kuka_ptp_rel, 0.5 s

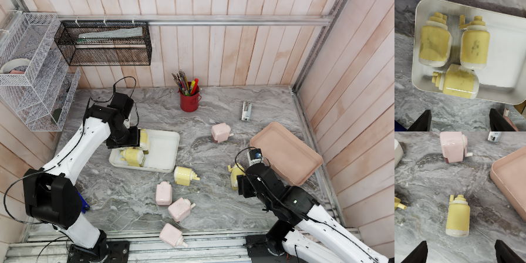R joints 41 39 37 -49 22 26, 198 -214 157, 69 13 -71, 15 -99 -4, 75. L joints -17 95 85 -66 -3 -18, 342 211 155, 23 -2 -97, 3 -100 2, 66. Camera -125 -12 932, 55 -3 -83, -4 -100 1

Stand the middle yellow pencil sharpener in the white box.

R: PTP_REL {A1 0.86, A2 5.87, A3 -3.40, A4 7.69, A5 0.09, A6 1.43}
R: GRIP(75.1)
L: PTP_REL {A1 15.86, A2 -19.93, A3 -15.28, A4 -4.85, A5 0.65, A6 3.53}
L: GRIP(66.6)
